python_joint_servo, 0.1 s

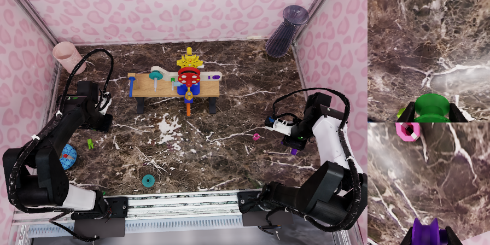R joints -25 81 53 -59 1 -85, 213 -406 75, 2 -2 -100, 86 -51 3, 35. L joints -1 95 61 -49 -3 15, 308 304 56, 11 5 -99, -27 -96 -7, 38. Camera 5 -2 879, 34 -1 -94, -4 -100 0
right.servo_j([-0.439, 1.416, 0.928, -1.026, 0.012, -1.475])
right.gripper.move(0.035)
left.servo_j([-0.015, 1.651, 1.058, -0.849, -0.056, 0.261])
left.gripper.move(0.038)

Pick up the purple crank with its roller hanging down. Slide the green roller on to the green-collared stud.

right.servo_j([-0.284, 1.362, 1.015, -1.188, 0.013, -1.271])
right.gripper.move(0.021)
left.servo_j([-0.101, 1.455, 0.949, -0.767, -0.130, 0.226])
left.gripper.move(0.025)
